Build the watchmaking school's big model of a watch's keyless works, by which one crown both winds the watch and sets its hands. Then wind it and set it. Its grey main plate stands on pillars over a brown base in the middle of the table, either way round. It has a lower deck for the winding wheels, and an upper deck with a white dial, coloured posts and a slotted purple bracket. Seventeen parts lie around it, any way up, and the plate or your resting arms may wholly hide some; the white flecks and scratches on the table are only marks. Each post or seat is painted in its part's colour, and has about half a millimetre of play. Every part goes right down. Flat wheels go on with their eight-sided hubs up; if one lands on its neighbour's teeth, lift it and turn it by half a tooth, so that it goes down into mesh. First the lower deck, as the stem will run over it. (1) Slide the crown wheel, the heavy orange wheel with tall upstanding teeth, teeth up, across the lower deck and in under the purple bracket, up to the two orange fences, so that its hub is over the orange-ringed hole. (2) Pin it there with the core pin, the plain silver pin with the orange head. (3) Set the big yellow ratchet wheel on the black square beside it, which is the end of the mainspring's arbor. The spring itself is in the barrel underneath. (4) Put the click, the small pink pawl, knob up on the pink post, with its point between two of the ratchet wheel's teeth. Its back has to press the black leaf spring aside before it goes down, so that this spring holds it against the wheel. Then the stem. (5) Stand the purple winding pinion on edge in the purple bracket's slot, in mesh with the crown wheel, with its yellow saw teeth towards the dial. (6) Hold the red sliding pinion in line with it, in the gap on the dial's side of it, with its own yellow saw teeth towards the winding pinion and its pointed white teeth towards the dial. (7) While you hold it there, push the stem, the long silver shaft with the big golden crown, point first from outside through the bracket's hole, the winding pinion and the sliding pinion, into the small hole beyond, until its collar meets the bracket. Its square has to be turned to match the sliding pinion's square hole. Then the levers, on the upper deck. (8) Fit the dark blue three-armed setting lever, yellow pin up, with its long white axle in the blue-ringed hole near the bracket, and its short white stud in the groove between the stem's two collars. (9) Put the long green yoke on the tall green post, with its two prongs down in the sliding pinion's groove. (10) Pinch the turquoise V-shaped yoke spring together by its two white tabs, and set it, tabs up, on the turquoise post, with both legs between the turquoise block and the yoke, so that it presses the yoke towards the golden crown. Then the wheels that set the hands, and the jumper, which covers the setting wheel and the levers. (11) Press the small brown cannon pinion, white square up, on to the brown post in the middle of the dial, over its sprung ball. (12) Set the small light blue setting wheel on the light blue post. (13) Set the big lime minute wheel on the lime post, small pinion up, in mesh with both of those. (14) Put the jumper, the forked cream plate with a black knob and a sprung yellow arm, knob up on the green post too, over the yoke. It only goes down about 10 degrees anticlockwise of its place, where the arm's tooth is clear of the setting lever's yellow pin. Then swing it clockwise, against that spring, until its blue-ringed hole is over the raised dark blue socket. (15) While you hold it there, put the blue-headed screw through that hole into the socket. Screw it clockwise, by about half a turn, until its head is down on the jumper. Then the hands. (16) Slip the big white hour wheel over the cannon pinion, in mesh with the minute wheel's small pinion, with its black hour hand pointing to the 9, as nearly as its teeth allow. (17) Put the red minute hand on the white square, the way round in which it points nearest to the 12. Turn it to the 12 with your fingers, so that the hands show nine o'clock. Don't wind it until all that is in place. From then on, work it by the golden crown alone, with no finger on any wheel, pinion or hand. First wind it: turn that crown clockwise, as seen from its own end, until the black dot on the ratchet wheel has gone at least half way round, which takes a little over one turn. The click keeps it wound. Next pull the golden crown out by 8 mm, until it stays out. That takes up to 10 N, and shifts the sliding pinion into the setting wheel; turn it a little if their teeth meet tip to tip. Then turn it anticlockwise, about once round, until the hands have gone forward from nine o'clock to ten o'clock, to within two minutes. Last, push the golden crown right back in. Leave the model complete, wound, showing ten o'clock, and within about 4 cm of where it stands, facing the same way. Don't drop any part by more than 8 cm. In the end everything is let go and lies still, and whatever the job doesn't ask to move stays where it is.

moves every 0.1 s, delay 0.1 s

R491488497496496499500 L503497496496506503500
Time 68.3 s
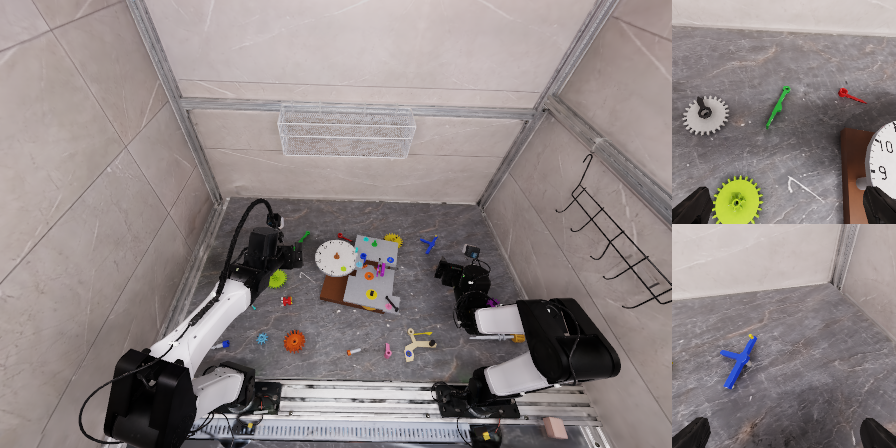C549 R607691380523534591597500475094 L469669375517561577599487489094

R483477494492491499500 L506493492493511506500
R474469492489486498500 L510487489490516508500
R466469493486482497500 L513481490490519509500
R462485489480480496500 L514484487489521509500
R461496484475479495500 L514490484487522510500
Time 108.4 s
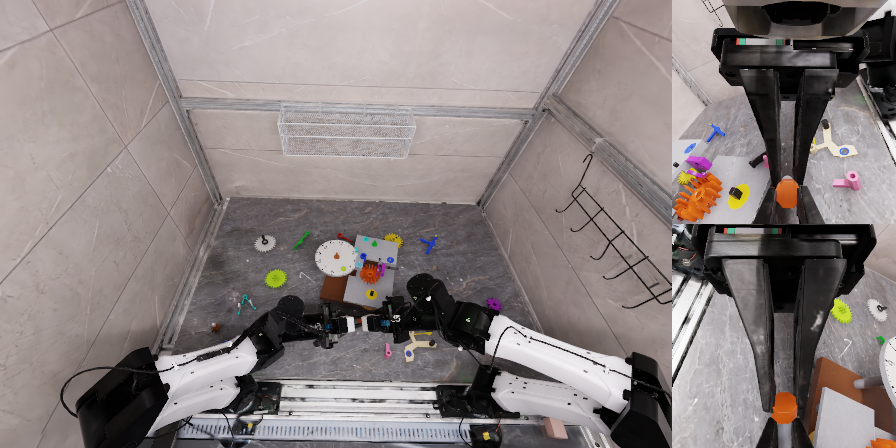C549 R522672323421558518491459591022 L521670320597517516509539408013

R508497498
R520489495
R530484491 L499504501
R531488490497499497500 L498508501498499503490
R534495495492504497500 L500512510494493505490
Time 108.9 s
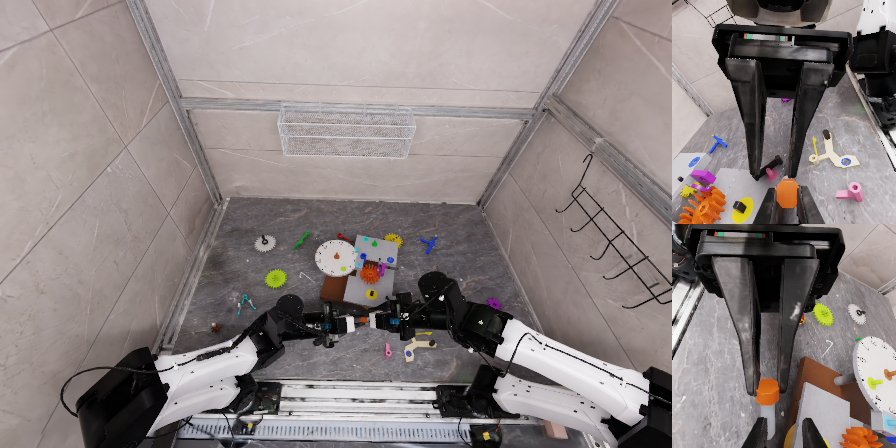C549 R528664325419553525496452588023 L522668319598514514508540409013

R536505499486509497500 L502511520490486507490
R530512497484507496500 L502507521491486506490
R532512497483509498500 L502502528491482506490
R533513498481511499500 L501502532490479506490
R527512495482509499500 L500503528492482506490
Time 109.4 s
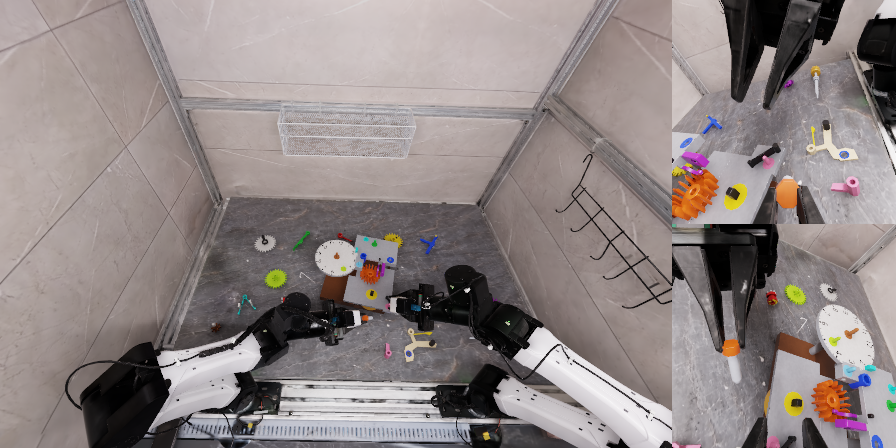C549 R542662333424553539515457589023 L524671324594525524516529406013

R529512496481510500500 L500504530491481506490
R531512496480511501500 L499505532490479507490
R526510495482509501500 L499503527492482506490
R526506495482510502500 L499502529492480506490
R526504496481510504500 L499503531490479507490
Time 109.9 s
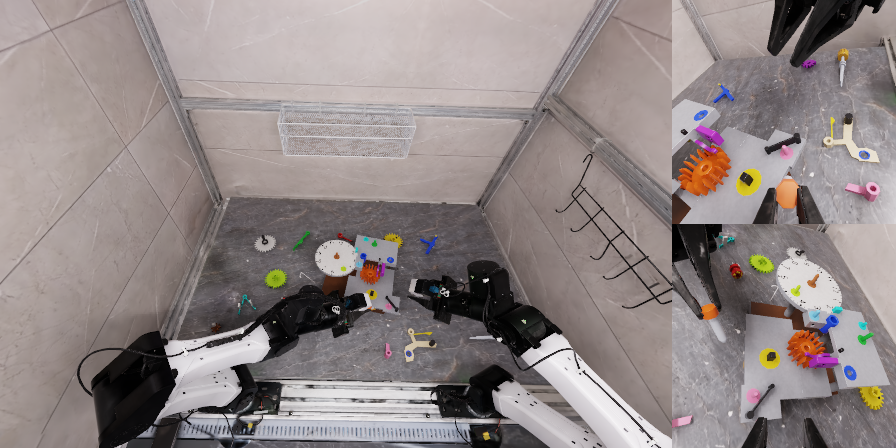C549 R554662338432556548534466588023 L526672331587535535530520407013

R522505495483508504500 L498503527492482506490
R524506496482510504500 L497503529492481506490
R524506495481510505500 L497504529491479507490
R519504493483508505500 L497504525493482506490
R521504496482510506500 L497502527492481506490
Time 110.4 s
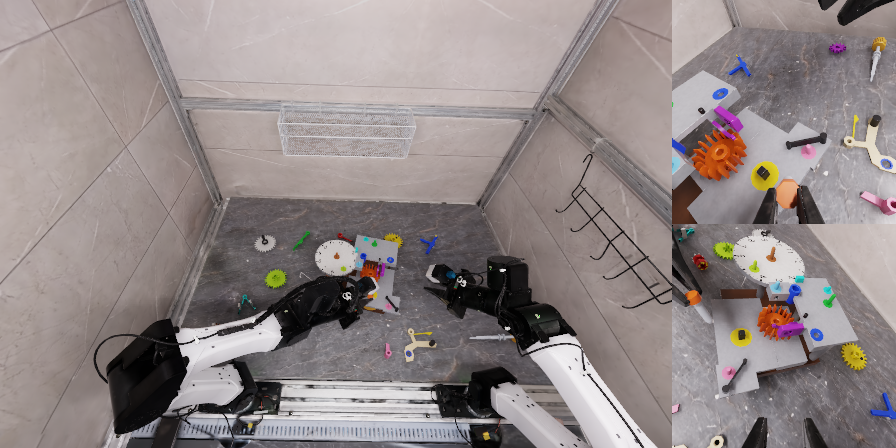C549 R568660345442557558553473580023 L529672339577546544545511411013

R521506496481511507500 L495504529491479507490
R517506495482508507500 L496503525493482507490
R519505497482510508500 L495503526492481507490
R521505498482512509500 L494505527491480508490
R514504495484509509500 L494504524493483507490
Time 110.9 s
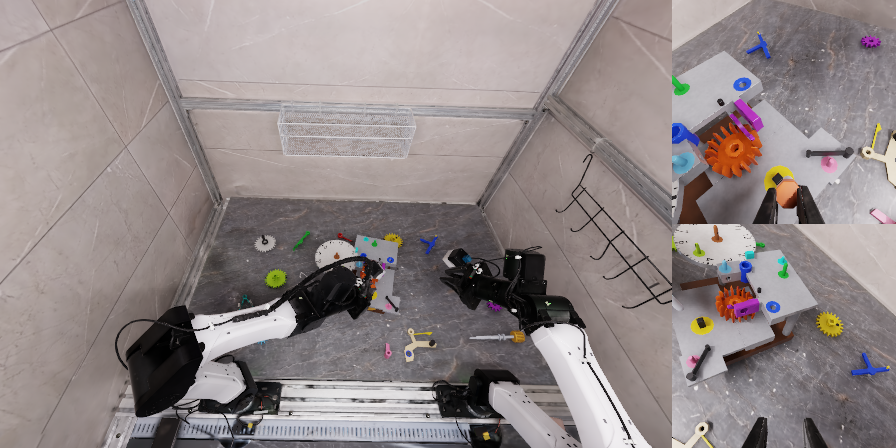C549 R580660351453562563569482570023 L532673346566556550559504419013

R517504497484511509500 L493505526492481508490
R519504498483512510500 L490506527491479509490
R514502496485510509500 L491505525493482508490
R504503492487505509500 L489506526492480508490
R493507486489500508500 L488508527490479510490
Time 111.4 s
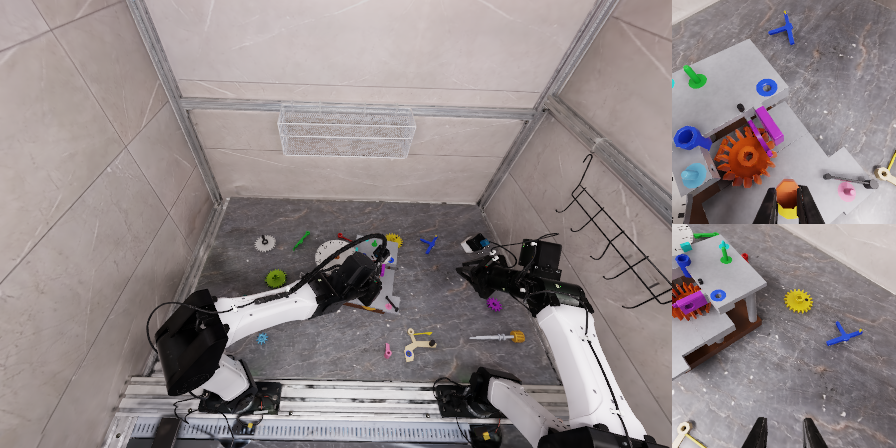C549 R590659355460564565580489559023 L534673352555565552569499428013

R491508484489499507500 L490509531489477511490
R490507485490498507500 L488509530490477511490
R490507485490498507500 L482510524491480510490
R490507485490498507500 L479514518494484509490
R491506486491498506500 L479515514497488508490
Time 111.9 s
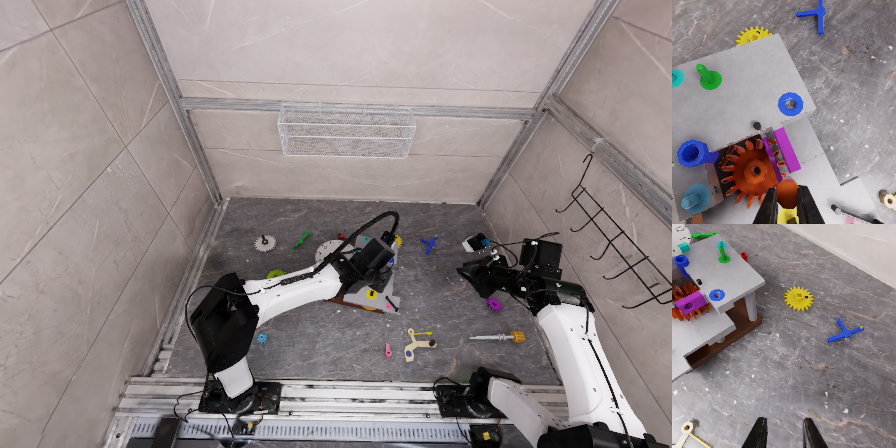C549 R589660354459566563580494559023 L537675360541575551582494443013

R492505488493498505500 L482515513499490508490
R494504491495498504500 L483516513499491508490
R496504493496499502500 L482519513498491509490
R498502496 L481521512498492509490
L480519512499492509490
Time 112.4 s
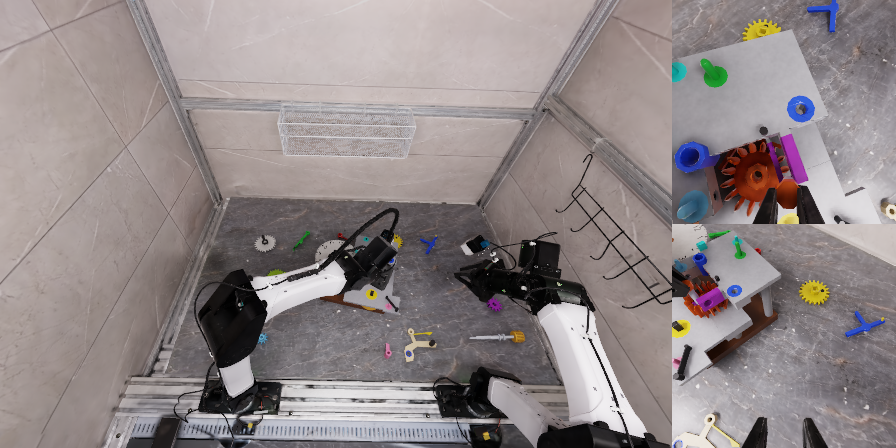C549 R587661351455568559580500561023 L538677362539576552584493446013

L480516510499493509490
L480516510499493509490
L480516509499494510490
L480516509500494510490
L479516509500494509490
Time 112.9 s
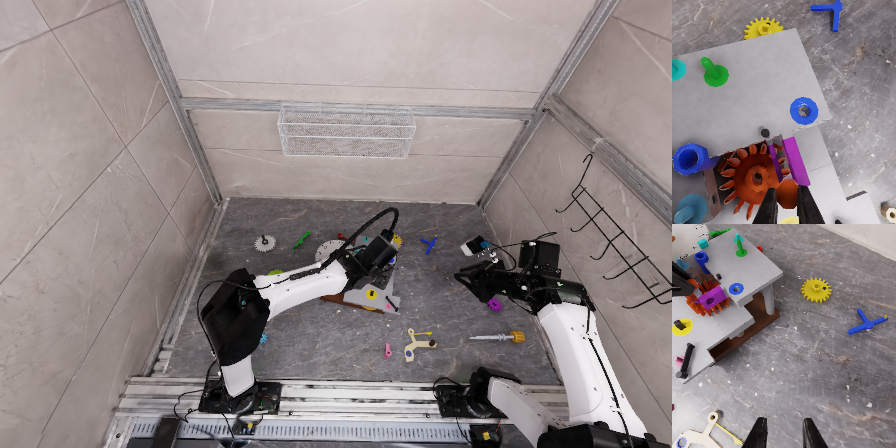C549 R587661351455568558580501561023 L538677362539576551585493447013

L480515509500494509490
L480515509500495509490
L480515508500495509490
L481514506500495509490
L481512504499496509490
L481512504499496509490
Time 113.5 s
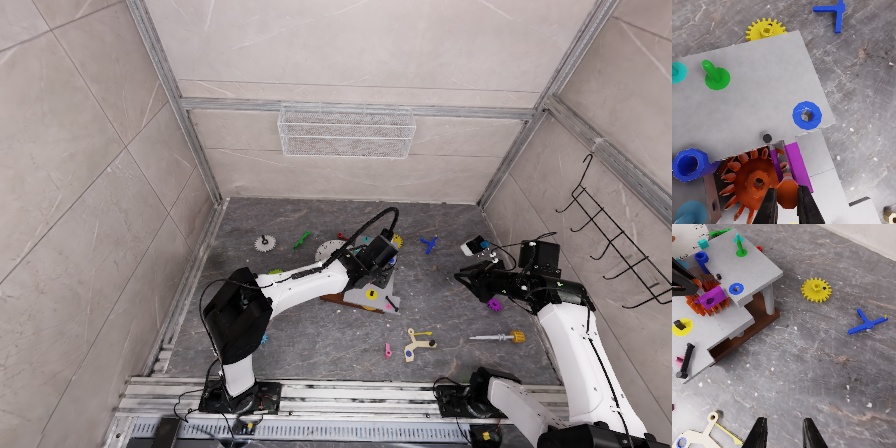C549 R587661351455568558580501561023 L538677363538576552585493448013

L482512504500496508490
L482511504500496508490
L482512504500496508490
L481512503499496508490
L481512503499496508490
L481512504500496508490
L481512504500496508490
L481512503499496508490
L500500500500500500490
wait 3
L499496500
L499492500
L500488499
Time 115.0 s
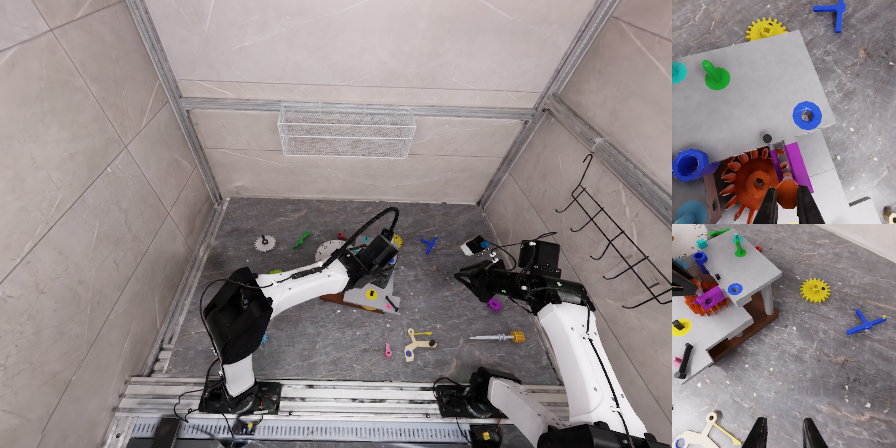C549 R587661351455568559580500561023 L538677363538577552585493448013

L501484498
L501484498
L501484498
L493485501502500501490
L486486504502499503490
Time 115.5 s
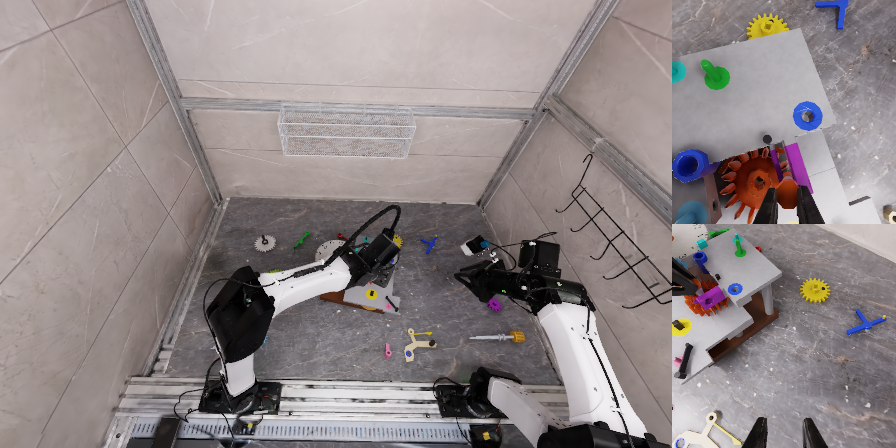C549 R587661351455568559580500561023 L538677363537578551585493448013

L486486504503499503490
L482488505503498504490
L479489507503498505490
L477491507503498506490
L477494507503498506490
L478497507504497505490
L478500507504497505490
L477503507503497506490
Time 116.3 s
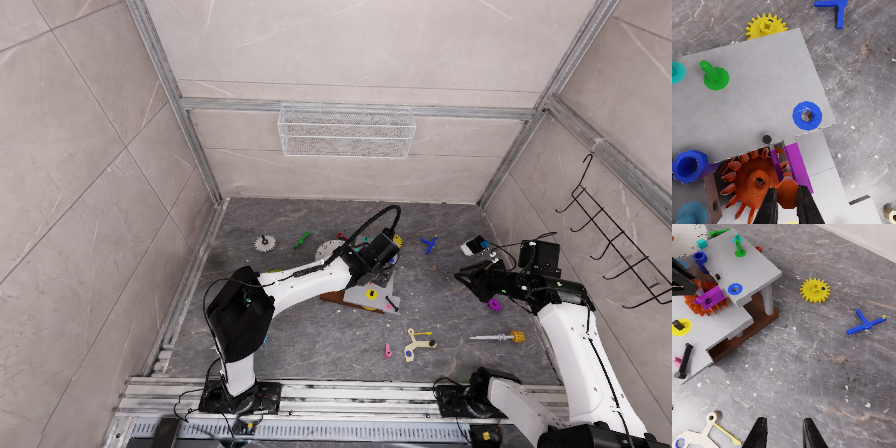C549 R587661351455568559580500561023 L538677363537578551585493448013

L476505507503497506490
L476505507502497507490
L477505507502496507490
L477505507502496507490
L477505507502496507490
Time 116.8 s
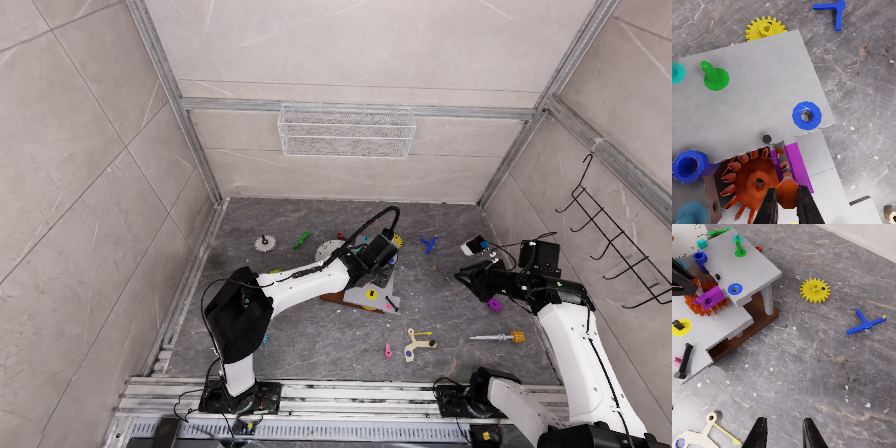C549 R587661351455568559580500561023 L538677363538577551585493447013

L477505507502496507490
L477505507502496507490
L477505507502496507490
L477505507502496507490
L477505507502496507490
L477505507502496507490
L477505507502496507490
L477505507502496507490
L477505507502496507490
L500500500500500500490
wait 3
L499496501
L499492501
L499488501
L498484501
L498485500
L498485500
L498485500
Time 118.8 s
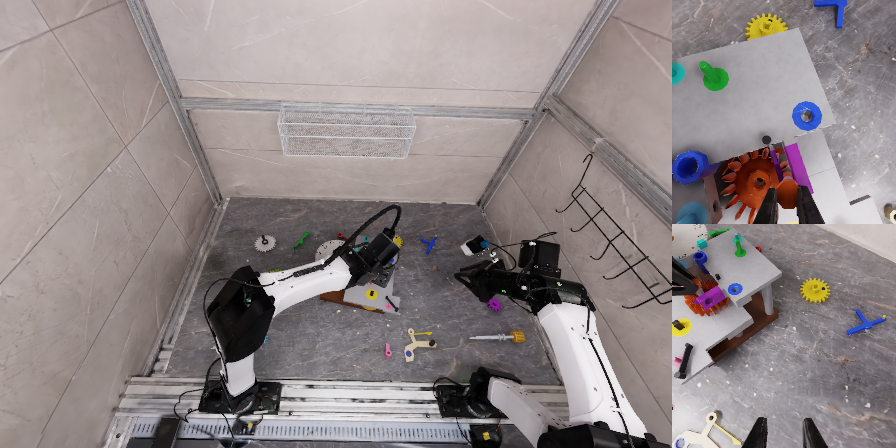C549 R587661351455568559580500561023 L538677363537578550585494447013

L498485500
L498485500
L500486499
L515483494502504493490
L524479494503506490490
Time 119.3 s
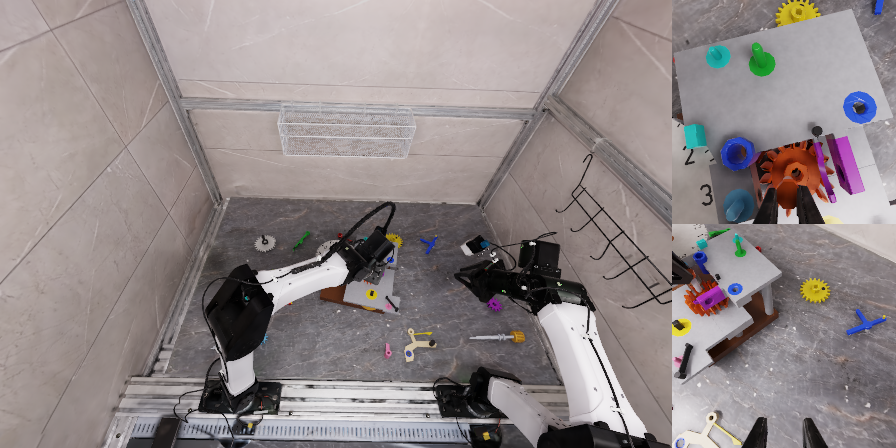C549 R587661351455568559580500561023 L531679366526582551588501453013

L524479495503506489490
L522480496503505490490
L517483500503504491490
L511489502502502494490
L506496502501501497490
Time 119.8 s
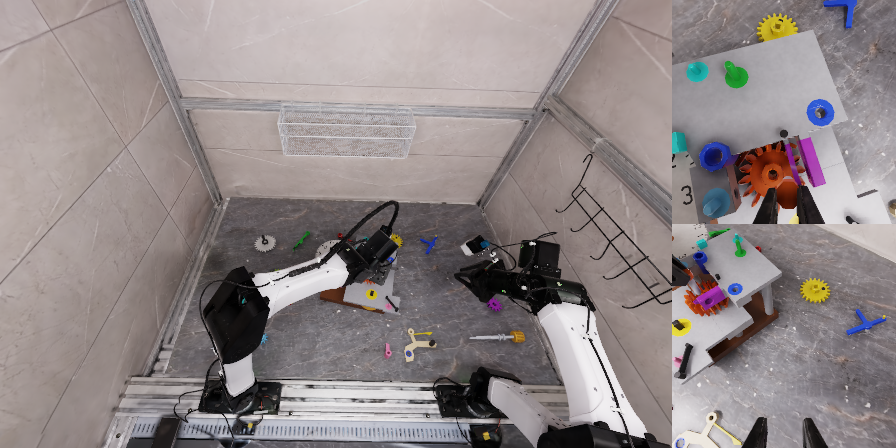C549 R587661351455568559580500561023 L537674364536578551586495449013

L502500501
hold
L499502501
L499502500
L499502500
L499502500
L499502500
L499502500
L499502500
L499502500
L495502502501499502490
L491503503501498503490
L487504504501497504490
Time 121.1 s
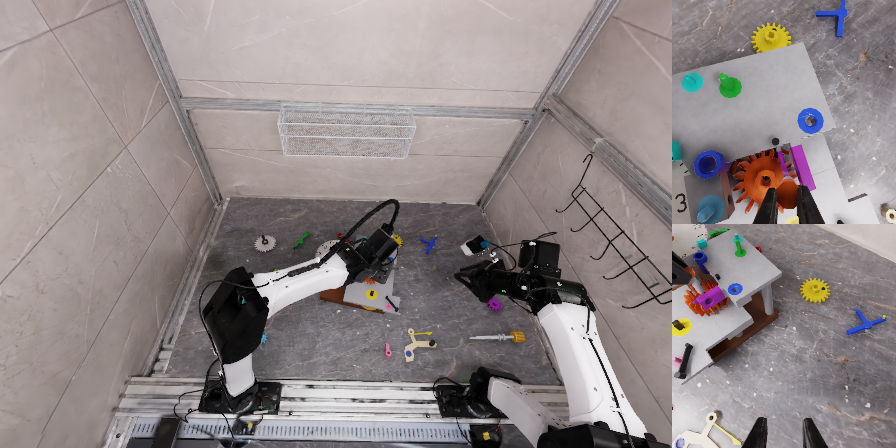C549 R587661351455568559580500561023 L537673364537577552585494448013

L483504505502496505490
L481505504502496506490
L478506504501496506490
L480506503501496505490
L482507502500497505490
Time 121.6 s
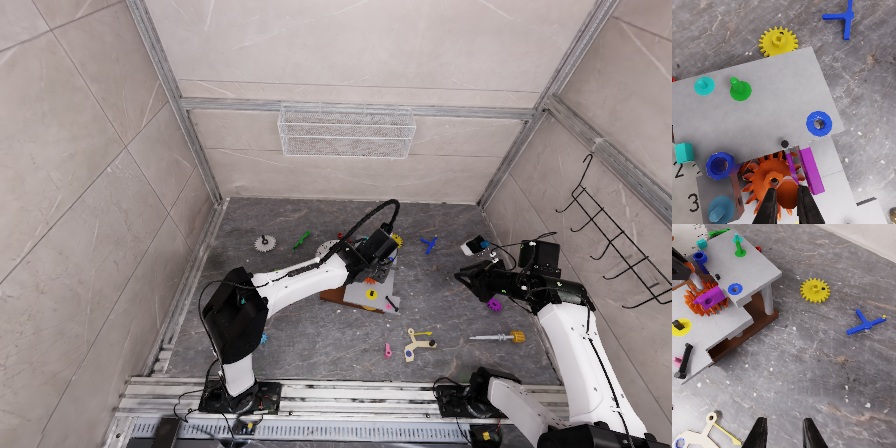C549 R587661351455568559580500561023 L535673365534576555586497449013

L484511501499497505490
L486515500499497504490
L486517500499497504490
L487519500499497504490
L489516501500498502490
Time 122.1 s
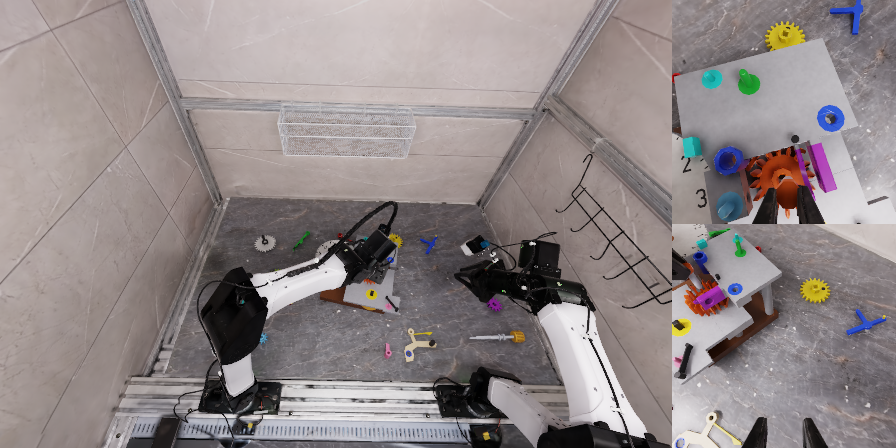C549 R587661351455568559580500561023 L534675365532578554587499450013

L491516502
L491514502
L492509503
L492507503
L491507503500498502490
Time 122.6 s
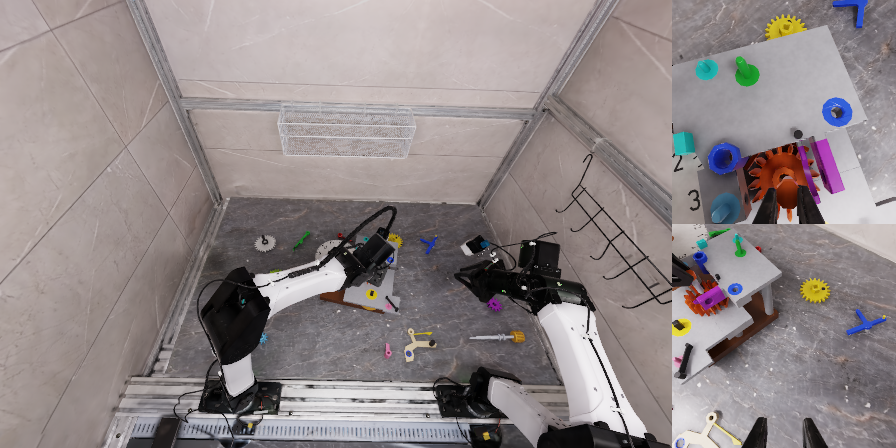C549 R587661351455568559580500561023 L534677365533577555586499450013

L491508502499497502490
L490508502499497502490
L491508502499498502490
L493506501
L497502500
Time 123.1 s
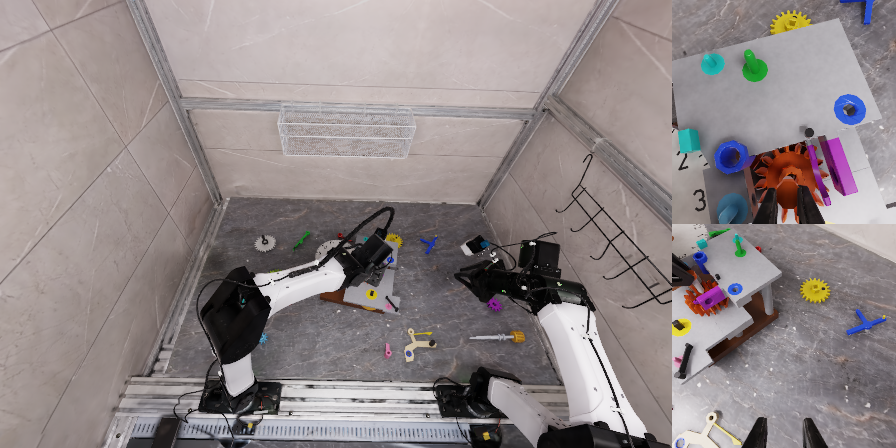C549 R587661351455568559580500561023 L532679366530578555587500451013

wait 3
L503499498
L506499497
L507499496
L506499498
L506499497
L506499497
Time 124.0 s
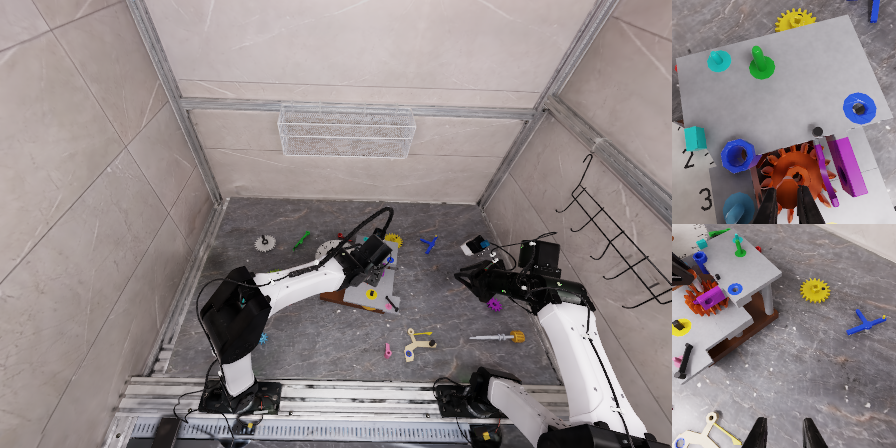C549 R587661351455568559580500561023 L531679366529578555588501452013

L506499497
L506499498
L505499498
L503499500
L502499501
hold
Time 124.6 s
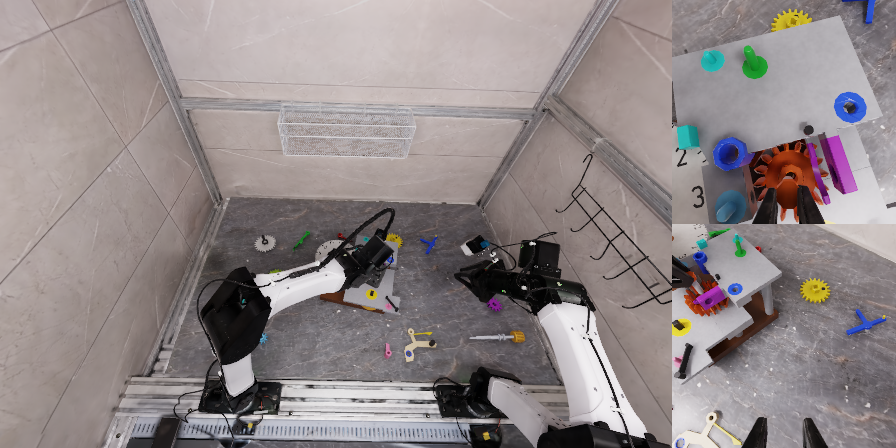C549 R587661351455568559580500561023 L533679365530578555588500452013

hold
L499504499
L499505499
L499505499
L499503499
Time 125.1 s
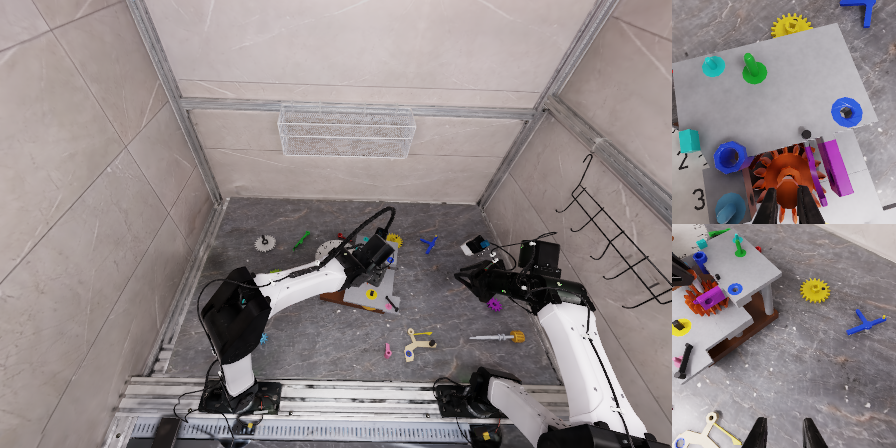C549 R587661351455568559580500561023 L533679365530578555588500452013

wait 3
L501501499
L502501498
L502501498
hold
L500502500
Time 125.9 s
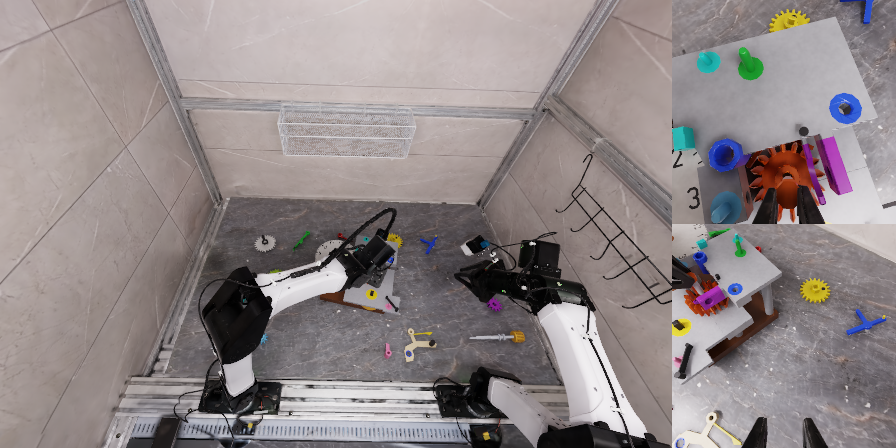C549 R587661351455568559580500561023 L533679365530578555587500451013

L500504500
L500505501
L500506501500500501490
L500506501
L500506501500500501490
L500504501
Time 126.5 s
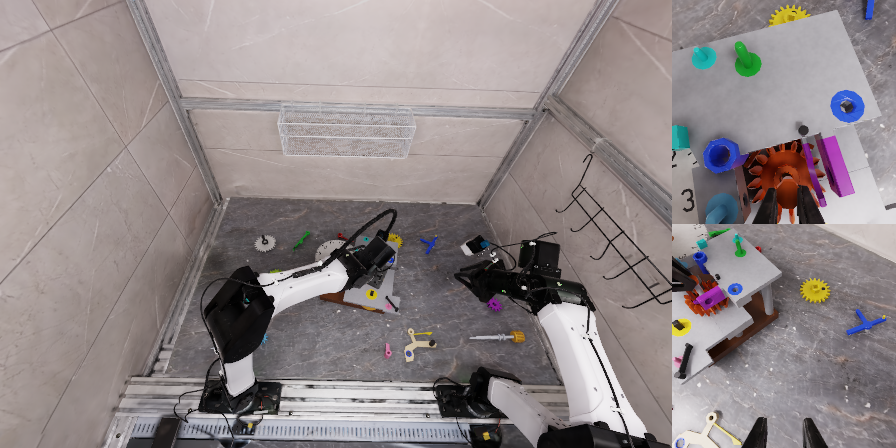C549 R587661351455568559580500561023 L533680365529579554587501451013

L500503501
hold
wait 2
L499505501501500499490
L497509502502499498490
L497513502
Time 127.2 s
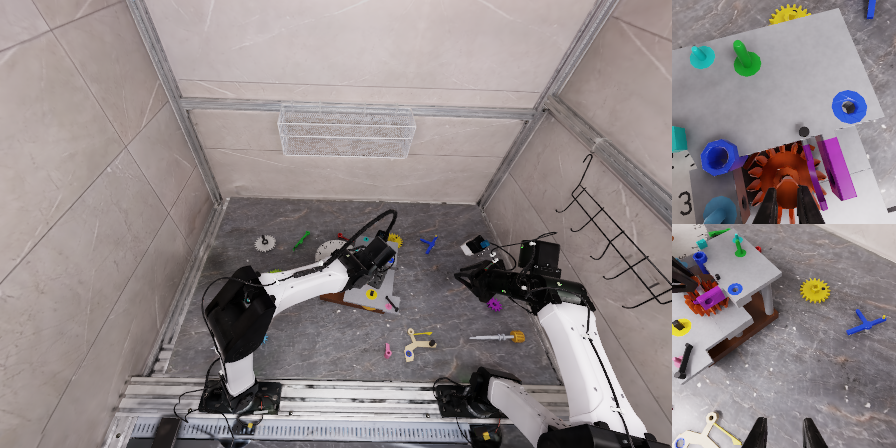C549 R587661351455568559580500561023 L533682365529578555588501452013

L497513502
L498510502
L498510502
L498510502
L498510502
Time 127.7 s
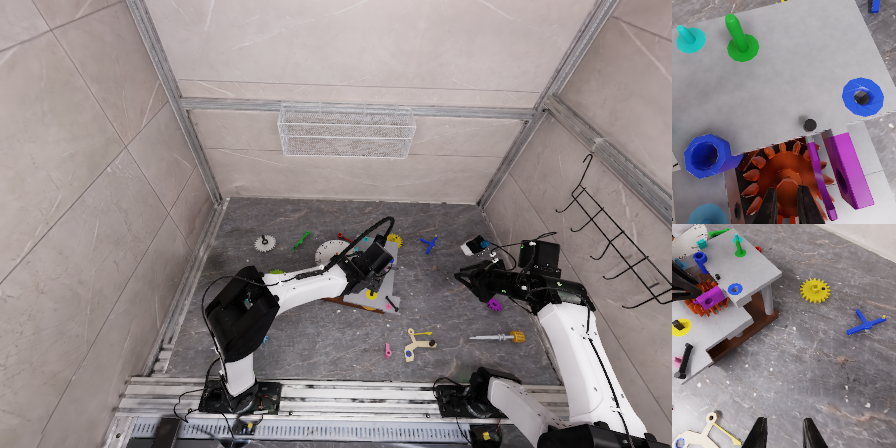C549 R587661351455568559580500561023 L533686365530578556588501452013

L498511501
L499512501
L499510501
L499508501
L499506501
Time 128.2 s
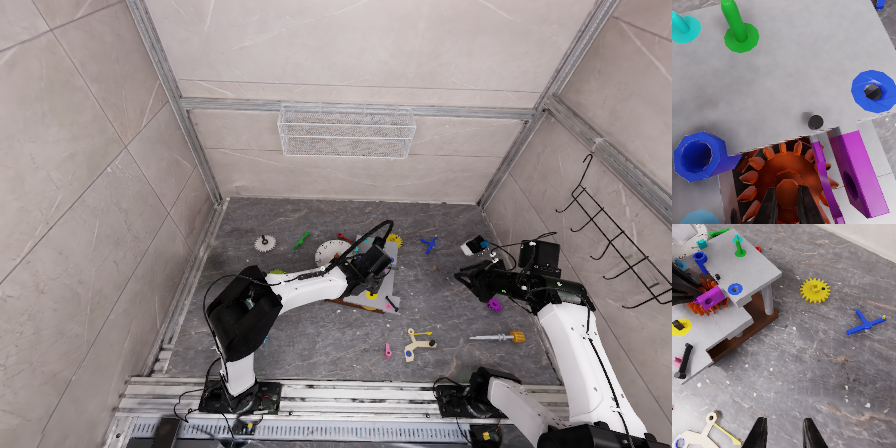C549 R587661351455568559580500561023 L533687365530577556588501452013

L499506501
L499506501
L499506500
L500506500
L500506500
L500506500
L500506500
L500506500
L499506500
L499506500
L500508500
L500511500
L500511500
L500511500
L500511500
L499511500
L499510501
L500511500
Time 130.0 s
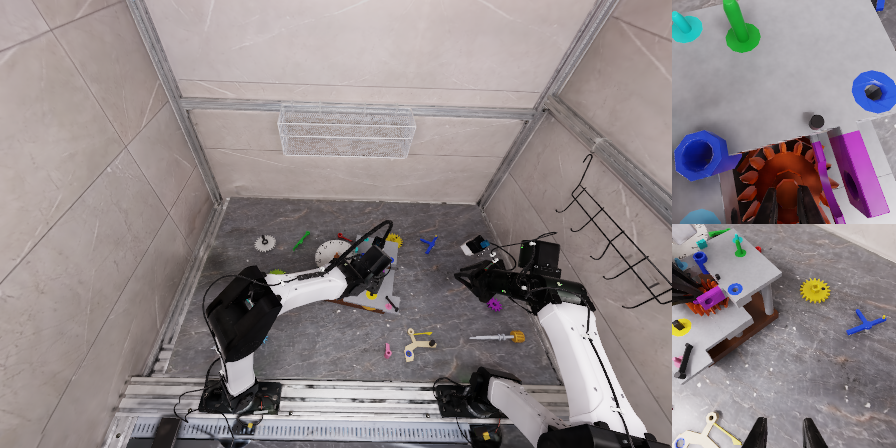C549 R587661351455568559580500561023 L533687365530577556588500453013

L500510500
L500511500
L500511500
L500511500
L500511500
L500511500
L500511500
L500505500
L499500500
L499494501
L499489500
L500484500
L500479500
L499475500
L499473500
L499477499
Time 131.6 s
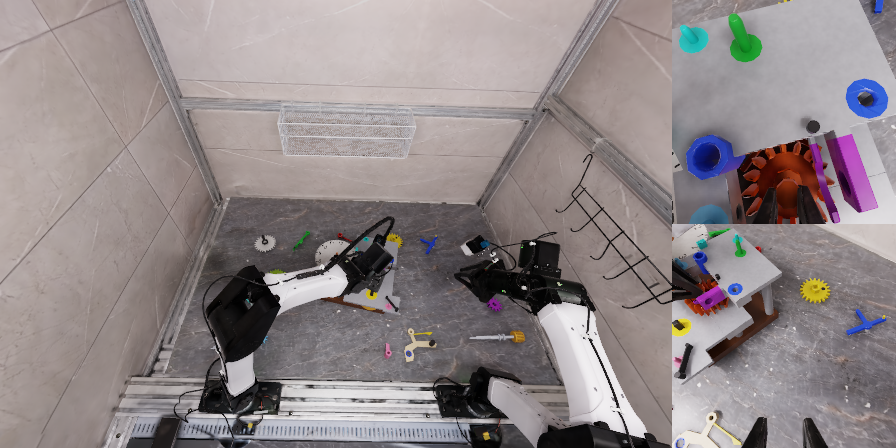C549 R587661351455568559580500561023 L533684365529578556588501453013

L499480499
L499483499
L499483500
L499483499
L498483499
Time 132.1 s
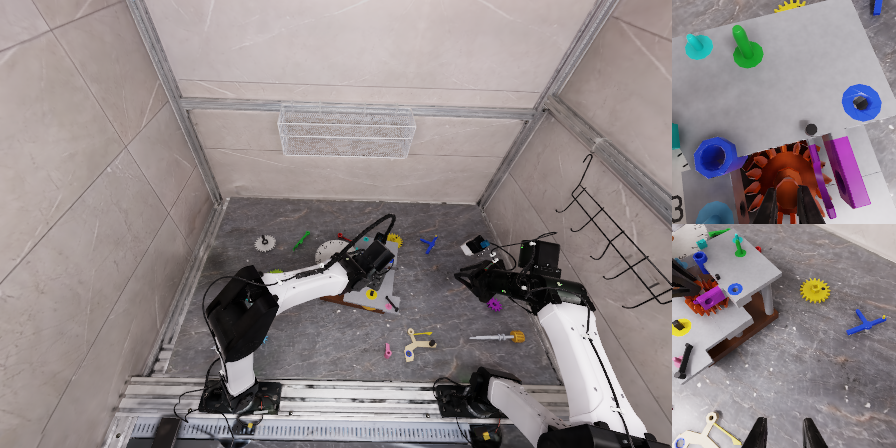C549 R587661351455568559580500561023 L533683365529578555588501453013

L499485499
L499488499
L500493500
hold
hold
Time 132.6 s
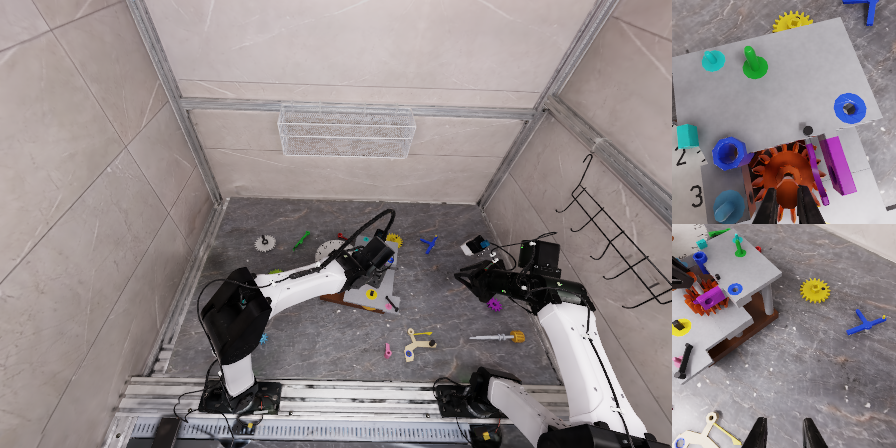C549 R587661351455568559580500561023 L532679365530577556588501453013

hold
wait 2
L500499501
L501498502
L501498502
L501498502
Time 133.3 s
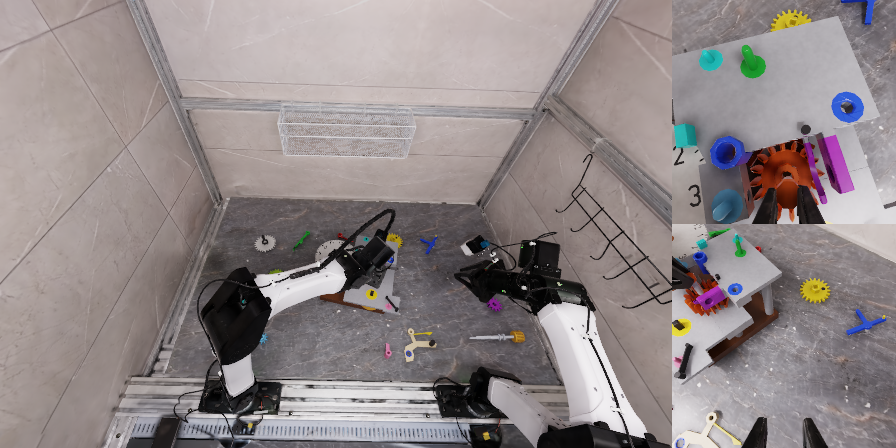C549 R587661351455568559580500561023 L533679365530577556588500452013

L500502501
L499505501
L499507501
L499509501
L499510501499500502490
L500512501
L500511501
L500511501
L499511501
L500512501
L500511501
L499511501
L500510501
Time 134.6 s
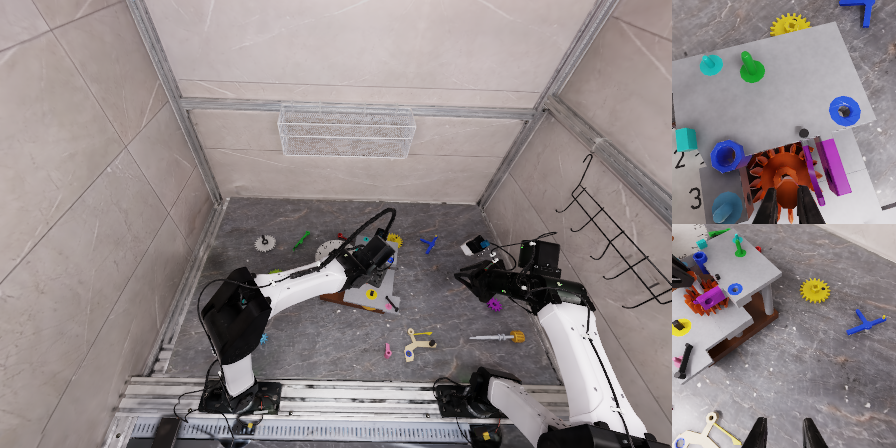C549 R587661351455568559580500561023 L533679365530578556588500452013

L500507501
L499504500
L499503500
L499502499
L499502499
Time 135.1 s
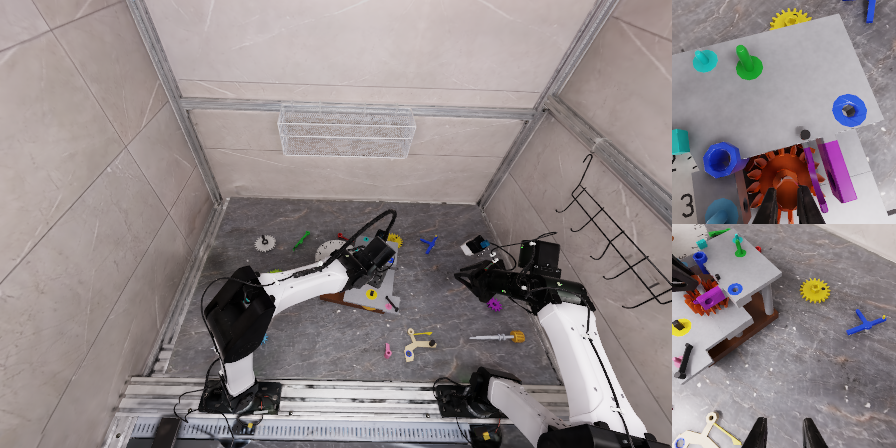C549 R587661351455568559580500561023 L533681365530578555588501452013

hold
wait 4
L499504499500499499490
L499508499
L499511499
L500510500
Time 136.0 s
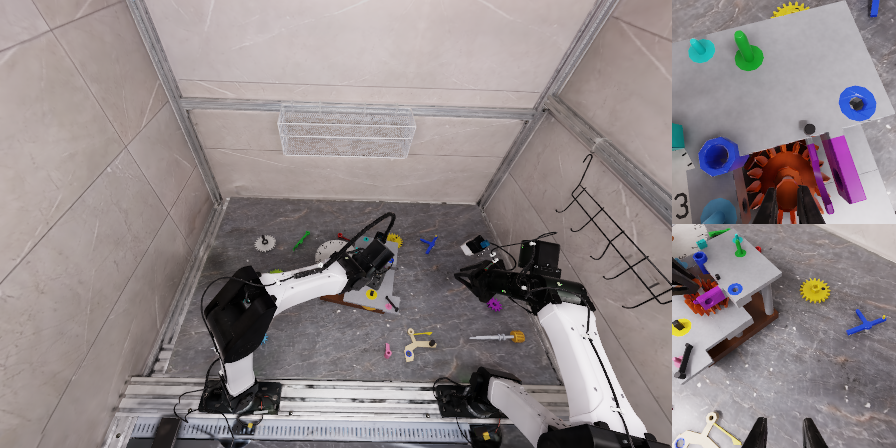C549 R587661351455568559580500561023 L533683365530578555588501452013

L500510500
L501510500
L501509501
L501510501
L500510501
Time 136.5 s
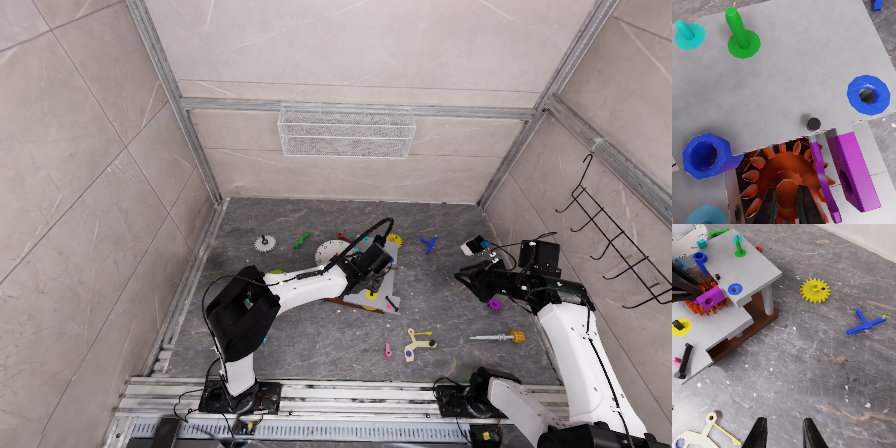C549 R587661351455568559580500561023 L533687365530578555588501452013

L500509500
L500506500
L500506500
L500505500
L500505500
L500505500
L500505500
L500505500
L500505500
L500505500
L500505500
L500505500
L500505500
L500505500
L500508500
L500510500
L500510500
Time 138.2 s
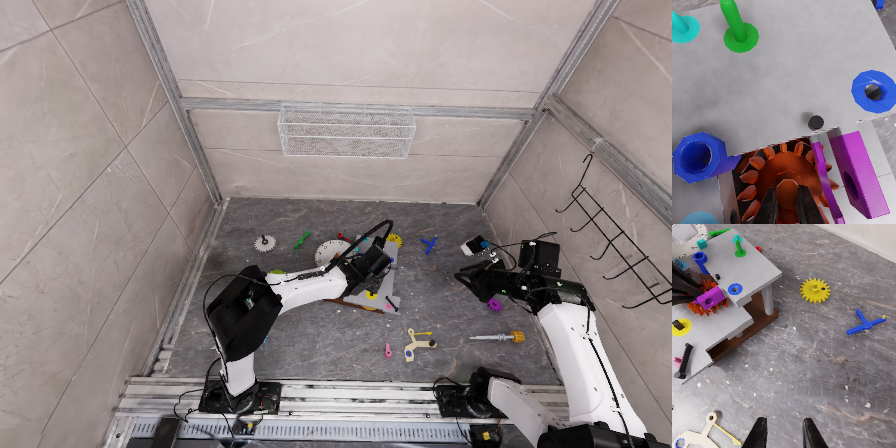C549 R587661351455568559580500561023 L533687365530577556588500452013

L500510500
L500510500
L500510500
L500510500
L500510500
L500510500
L500510500
L500510500
L500510500
L500510500
L500510500
L500510500
L500504500
L500498500
L500492500
L500487500
L500481500
L500476500
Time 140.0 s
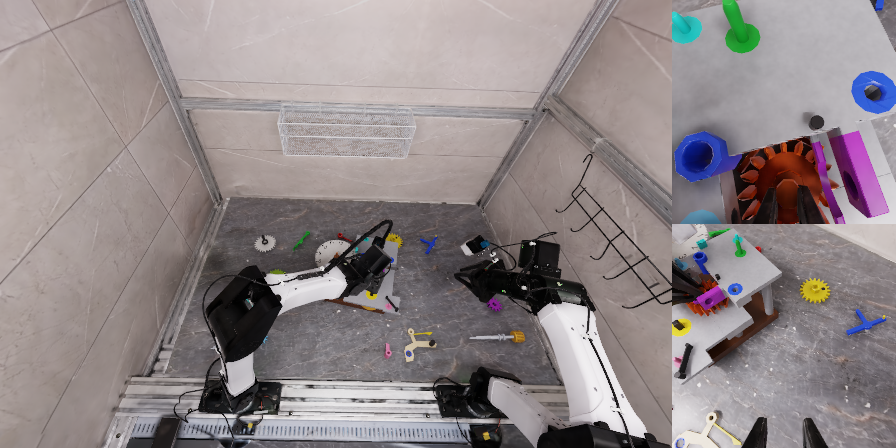C549 R587661351455568559580500561023 L533687365530577556588500452013

L500472500
L499470500
L499474499
L499478499
L499480499
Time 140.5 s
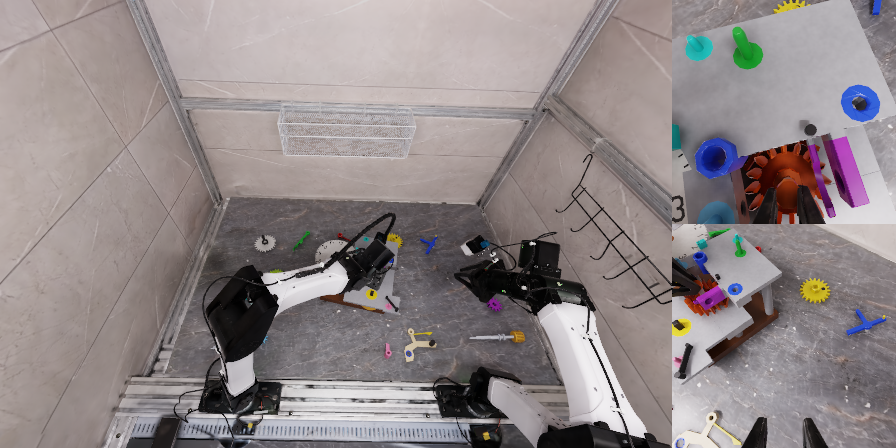C549 R587661351455568559580500561023 L533683365529579555588501452013

L499481499
L499481499
L500482500
L500486500
L501493500
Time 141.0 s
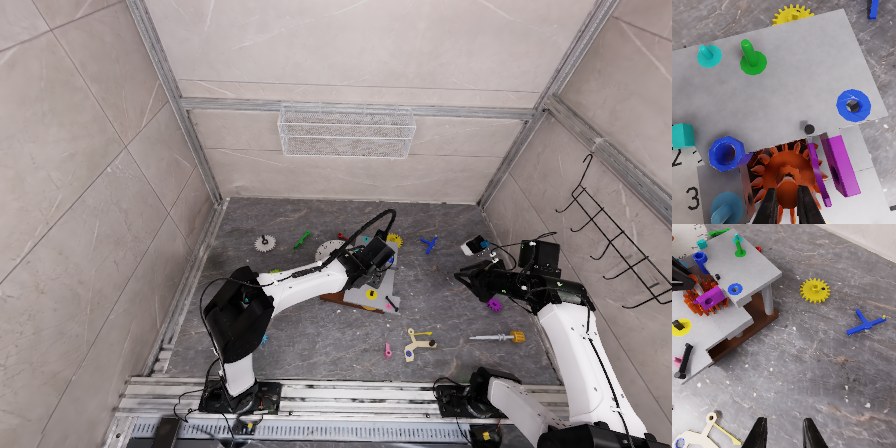C549 R587661351455568559580500561023 L533678365529578555588501452013

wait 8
L502502501
L502504501500501500490
L502503501
L502503501
L502503501
L502503501
L502503501
L502503501
L501504501
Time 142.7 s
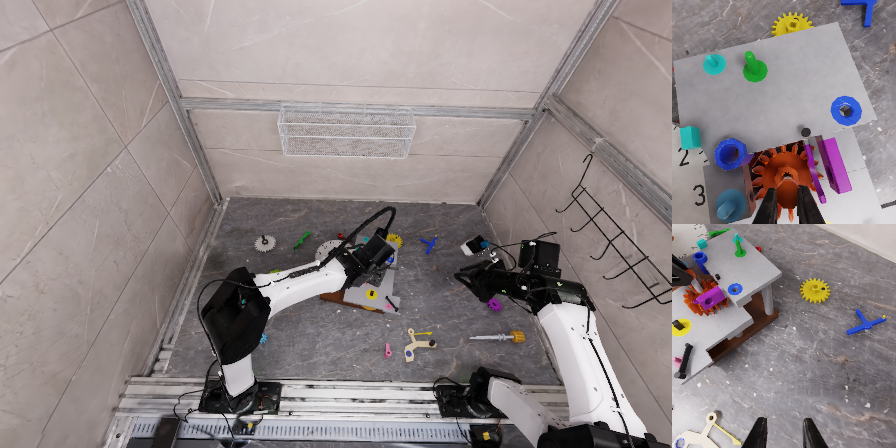C549 R587661351455568559580500561023 L533678365530577556588500452013

L500504500
L500504500
L499505500
L499505500
L499503500
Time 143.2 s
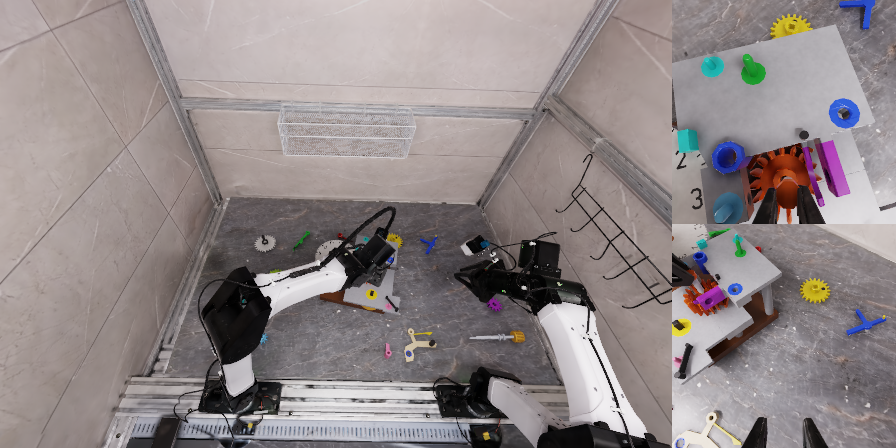C549 R587661351455568559580500561023 L533678365530577555588500452013

L499502499
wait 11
L500501500
L500502500
L500503500
L500504501500500501490
